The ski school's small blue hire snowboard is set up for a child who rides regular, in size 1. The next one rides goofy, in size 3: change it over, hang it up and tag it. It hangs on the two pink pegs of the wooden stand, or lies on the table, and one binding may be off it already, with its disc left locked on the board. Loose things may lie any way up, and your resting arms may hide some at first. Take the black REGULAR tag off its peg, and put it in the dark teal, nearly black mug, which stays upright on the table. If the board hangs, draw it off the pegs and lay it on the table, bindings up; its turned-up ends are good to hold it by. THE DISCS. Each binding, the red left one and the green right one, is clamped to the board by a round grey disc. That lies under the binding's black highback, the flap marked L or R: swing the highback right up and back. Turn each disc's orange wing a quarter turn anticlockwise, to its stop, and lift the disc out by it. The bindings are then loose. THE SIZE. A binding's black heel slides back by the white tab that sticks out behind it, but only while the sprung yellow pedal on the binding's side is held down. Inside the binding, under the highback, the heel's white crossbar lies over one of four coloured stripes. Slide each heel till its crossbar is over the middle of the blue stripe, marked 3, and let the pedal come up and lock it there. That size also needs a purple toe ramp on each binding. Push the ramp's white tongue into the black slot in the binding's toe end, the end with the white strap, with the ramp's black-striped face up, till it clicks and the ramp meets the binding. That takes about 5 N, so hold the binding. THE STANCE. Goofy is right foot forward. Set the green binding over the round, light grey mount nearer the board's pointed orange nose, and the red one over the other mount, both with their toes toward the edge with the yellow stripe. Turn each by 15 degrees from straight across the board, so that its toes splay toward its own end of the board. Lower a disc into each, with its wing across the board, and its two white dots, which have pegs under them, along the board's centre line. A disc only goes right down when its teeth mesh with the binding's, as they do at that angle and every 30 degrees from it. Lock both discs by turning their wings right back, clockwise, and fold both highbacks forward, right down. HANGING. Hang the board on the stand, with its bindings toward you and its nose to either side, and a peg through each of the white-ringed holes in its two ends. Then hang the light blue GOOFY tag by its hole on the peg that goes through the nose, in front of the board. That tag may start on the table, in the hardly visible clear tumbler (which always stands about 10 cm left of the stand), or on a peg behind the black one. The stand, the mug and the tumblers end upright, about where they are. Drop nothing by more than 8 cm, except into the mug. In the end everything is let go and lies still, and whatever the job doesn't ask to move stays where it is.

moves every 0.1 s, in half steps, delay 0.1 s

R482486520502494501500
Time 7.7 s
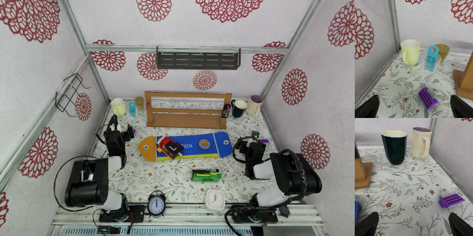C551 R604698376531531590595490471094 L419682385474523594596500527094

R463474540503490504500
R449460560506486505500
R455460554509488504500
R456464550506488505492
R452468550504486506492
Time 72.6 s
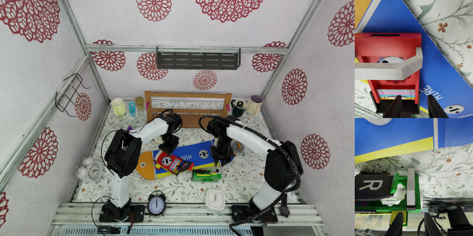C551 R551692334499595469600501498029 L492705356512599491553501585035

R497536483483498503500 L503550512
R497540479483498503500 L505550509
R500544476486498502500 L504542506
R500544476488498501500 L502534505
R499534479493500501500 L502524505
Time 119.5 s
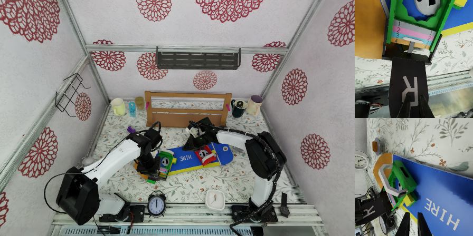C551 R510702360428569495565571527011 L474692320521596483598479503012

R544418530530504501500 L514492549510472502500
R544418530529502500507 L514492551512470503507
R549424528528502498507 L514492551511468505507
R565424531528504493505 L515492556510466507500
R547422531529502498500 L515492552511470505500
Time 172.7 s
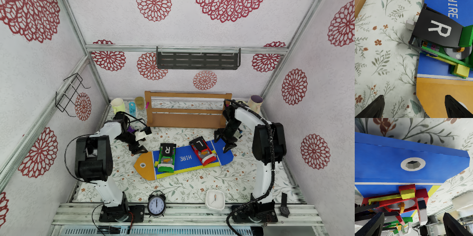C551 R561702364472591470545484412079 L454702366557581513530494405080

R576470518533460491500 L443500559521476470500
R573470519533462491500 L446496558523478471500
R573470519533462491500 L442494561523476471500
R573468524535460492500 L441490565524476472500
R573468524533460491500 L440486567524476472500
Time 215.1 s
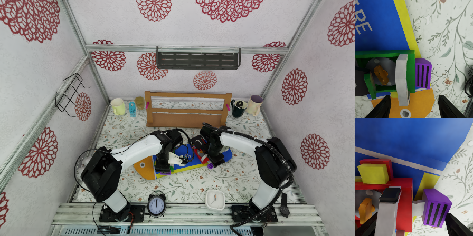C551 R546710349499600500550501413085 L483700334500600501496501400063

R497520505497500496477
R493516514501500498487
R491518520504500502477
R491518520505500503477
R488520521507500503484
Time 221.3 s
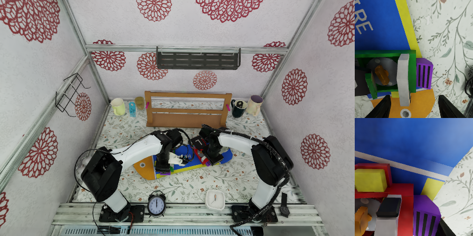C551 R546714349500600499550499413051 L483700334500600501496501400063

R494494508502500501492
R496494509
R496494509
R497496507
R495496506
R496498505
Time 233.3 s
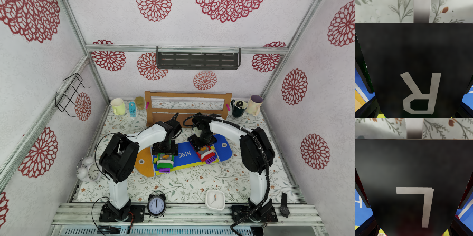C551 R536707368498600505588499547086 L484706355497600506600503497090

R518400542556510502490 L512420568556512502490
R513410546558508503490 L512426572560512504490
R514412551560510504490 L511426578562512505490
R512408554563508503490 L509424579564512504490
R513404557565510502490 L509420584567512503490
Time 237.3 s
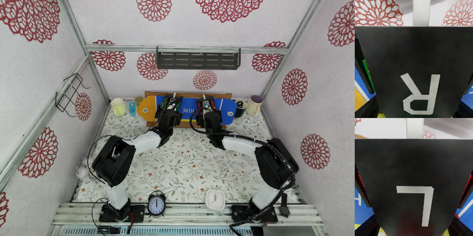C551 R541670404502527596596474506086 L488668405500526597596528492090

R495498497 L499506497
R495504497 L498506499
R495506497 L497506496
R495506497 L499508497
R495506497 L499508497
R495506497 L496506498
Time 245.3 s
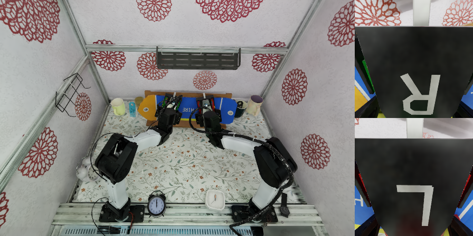C551 R541670405503526596597475504086 L488670408502527596595528490090

hold
R501502503 L496502503
R500504504 L497502505
R501504507 L499502506
R500504509 L498502508
R500504509 L498502508
R500504509 L498502508
R500504509 L498502508
R500504509 L498502508
R501504507 L498502508
R501504507 L498502508
R499504511 L499502511501502498490
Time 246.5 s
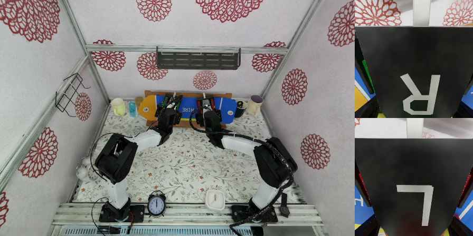C551 R541670406502526596597476505086 L488670408501527596595528491090

R500504513 L500504513
R500506513 L502504514
R503506512 L504506515
R503506512 L506506516
R503506512 L504506515
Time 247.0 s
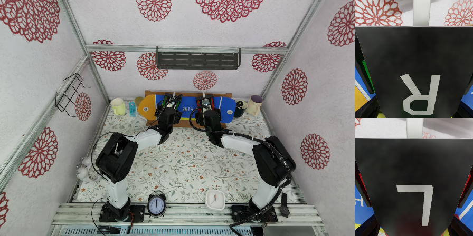C551 R540670407501526596597476505086 L487670410501526596596528492090

R502506514 L503506517
R502506514 L503508517
R503506517 L505506518
R503506517 L505506518
R503504512 L504504515
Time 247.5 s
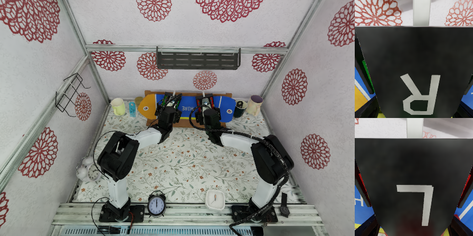C551 R540670409501527596597476506086 L487671412501527596596528492090

R503504508 L506504512
R504504506 L506504507
R505502504 L506502507
R503502504 L504504506
R503502504 L504502506
R503502504 L505502504
L505502504
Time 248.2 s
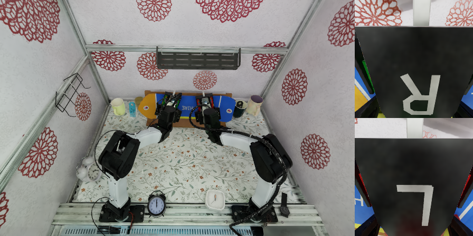C551 R540671410501527596597476506086 L487671413501527596596528491090

L505500503
L504500500
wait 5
R500502509 L502504510
R501506521 L504506520
R500508529 L503508530
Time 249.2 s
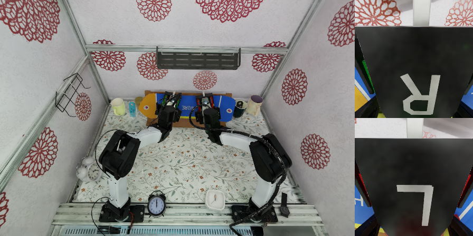C551 R541671411502526596597475505086 L487671414502526597596527491090

R498510532 L504510533
R498508532 L503508530
R498508532 L503508530
R497508525 L503508526
R497506521 L504506520
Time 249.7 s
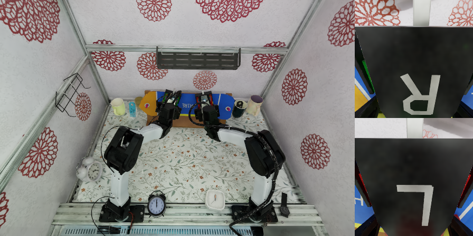C551 R541673418502527596597474505086 L487673421502526597596527491090

R497504512 L504504511
R497502507 L502502505
R496502503
hold
hold
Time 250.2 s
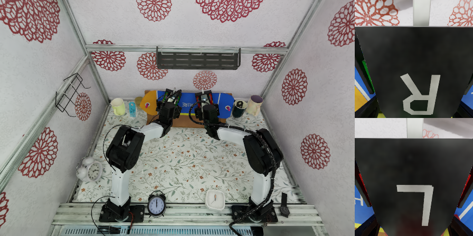C551 R541674420502527596596474505086 L488674422502526597596527490090

hold
R499500502501502503514 L502502501500500500514
R500500500501502503508 L502502501500500500505
R500500500501502503507
R503522493492502498500 L498520495494500504500
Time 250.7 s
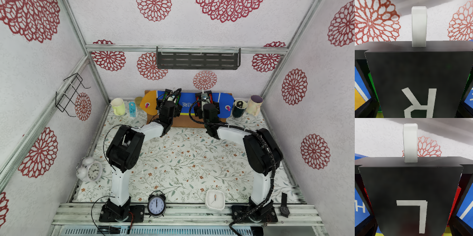C551 R540670421501522598597476504092 L488670424503522597596526491093

R507536490488502497500 L496534489489498504500
R504534491488502497500 L496534489489498504500
R504532478488502497500 L495530478489498504500
R504526464489502495500 L496526463489498504500
R504516436489500495500 L495516436489500504500
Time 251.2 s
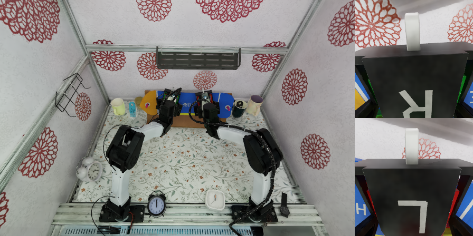C551 R540671420502523597597477504092 L488671424503522597596526492093

R505494416493500497500 L495498412491500505500
R505476405 L495480398
R505476429 L500478420
R509494458497504496500 L504462449
R513514482494504495500 L501452474492500503500
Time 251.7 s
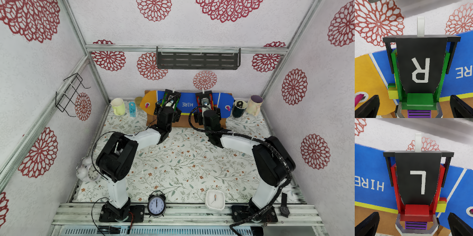C551 R539667407500523597597478505092 L487667411502522598596526492093

R514526489490504493500 L500440480488500506500
R511522490492502494500 L503444484491502505500
R511520492492502494500 L482446487489502504500
R511518492492502494500 L461460493483502503500
R508516493494502495500 L450464498480502504500
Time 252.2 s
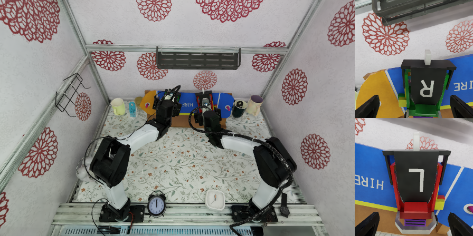C551 R540668406501524597597477505092 L486654411501521598597525494093

R507508494 L431474505479502501500
R504502495 L427492505479506499500
R501496498 L425512504477508498500
R500494500 L450520498479508499500
L456518499479510497493
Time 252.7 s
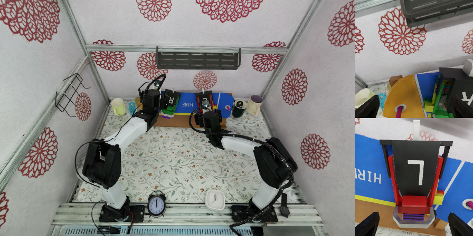C551 R541670405502527596597475504092 L468648415497527596597524497093

L454510503481510493493
L441504507482510491500
L450506503484508492500
L454514503481508493494
L456522504479510492494
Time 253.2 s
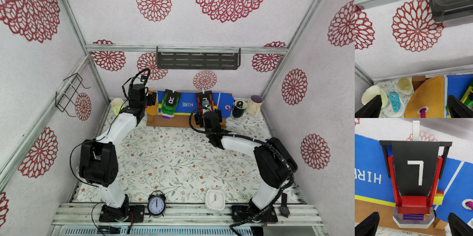C551 R541670405502527596597475504092 L454647419496531595598520498086

L447524510478510490500
L454530509479508492500
L455544510477508492494
L459550512475510488494
L448544515476510486500
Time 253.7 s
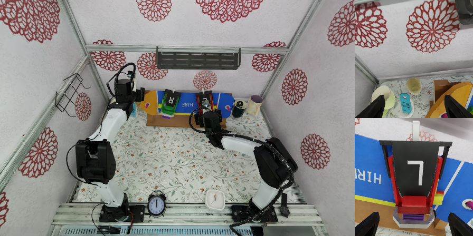C551 R541670405502527596597475504092 L440644422497534594599515498078

L457540511479508488500
L461552508479508488494
L467568509477510487494
L457580515478510485500
L470570508479508488500
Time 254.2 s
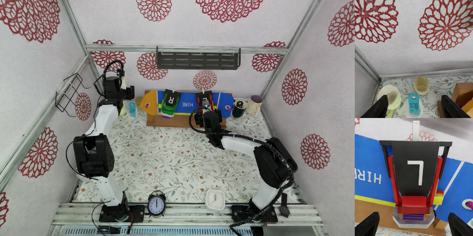C551 R541670405502527596597475504092 L427647427499538593600509498071

L488582501483508490495
L512590499486510491495
L516608499488512492500
L517606497488510492500
L516610499487508494500
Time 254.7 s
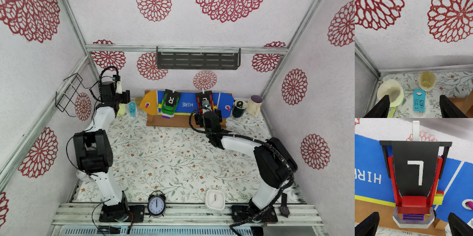C551 R541670405502527596597475504092 L421659428500541591600505497066

L512606497491506496500
L512606497494506495500
L513598495493506497500
L513590495493506497494
L512576494493506497494
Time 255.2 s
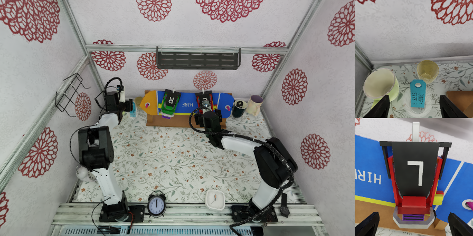C551 R541670405502526596597476504092 L421675429501543590600504496065

L512570494495506497500
L512570493493506497500
L511568490491506496500
L511564490489506495500
L511558490489506495500
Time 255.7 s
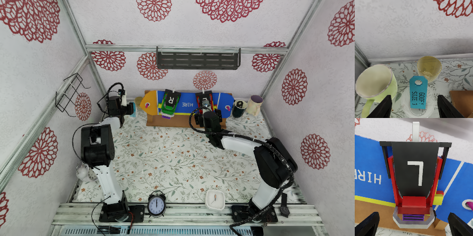C551 R541670405502526596597476504092 L421682429501541591600505497061

L512558488488506497500
L515562487488506497500
L514566484486506496500
L514562484486506496500
L514556484486506496500
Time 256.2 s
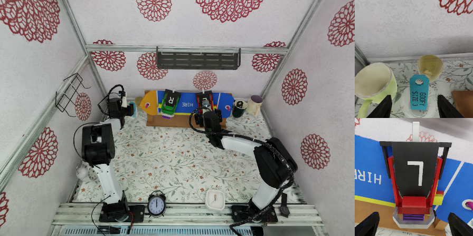C551 R541670405502526596597476504092 L421685430501540592600505497061

L514548484486506496500
L516546485486506496500
L514548484486506496500
L514548484486506496500
L513544486486506496500
